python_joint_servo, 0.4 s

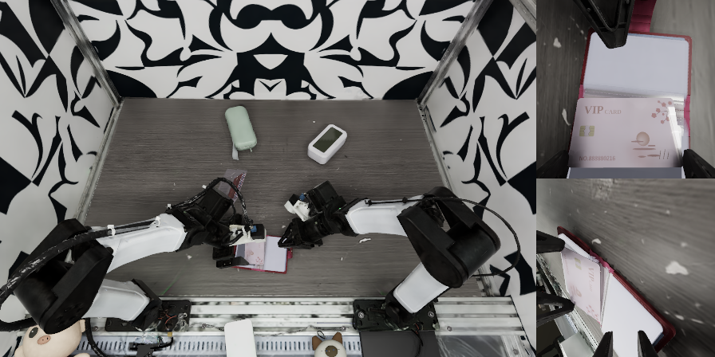R joints 35 97 36 -6 -42 33, 181 -36 25, -15 72 -67, 13 -66 -74, 18. L joints -37 82 32 -14 25 46, 170 73 31, 1 -57 -82, -100 0 -1, 84. Camera -93 18 839, 51 -1 -86, 0 -100 1
right.servo_j([0.608, 1.689, 0.633, -0.104, -0.737, 0.583])
right.gripper.move(0.018)
left.servo_j([-0.643, 1.426, 0.552, -0.241, 0.440, 0.800])
left.gripper.move(0.084)

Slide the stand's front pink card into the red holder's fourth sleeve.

right.servo_j([0.600, 1.720, 0.619, -0.137, -0.675, 0.601])
left.servo_j([-0.648, 1.434, 0.558, -0.225, 0.438, 0.791])
left.gripper.move(0.080)
